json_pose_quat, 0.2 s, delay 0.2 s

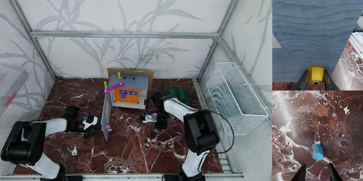R 291 -202 61, 1 0 -100, 99 -16 1, 36. L 243 123 111, 1 -96 -29, -100 -1 -1, 27. Camera -151 -43 902, 65 -2 -76, -1 -100 2
{"right": {"position": [0.291, -0.202, 0.061], "rotation": [0.002, 0.761, 0.649, 0.003], "gripper": 0.036}, "left": {"position": [0.243, 0.123, 0.111], "rotation": [0.416, 0.566, -0.569, 0.427], "gripper": 0.027}}

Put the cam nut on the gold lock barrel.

{"right": {"position": [0.293, -0.201, 0.033], "rotation": [-0.002, 0.770, 0.639, 0.005], "gripper": 0.037}, "left": {"gripper": 0.000}}
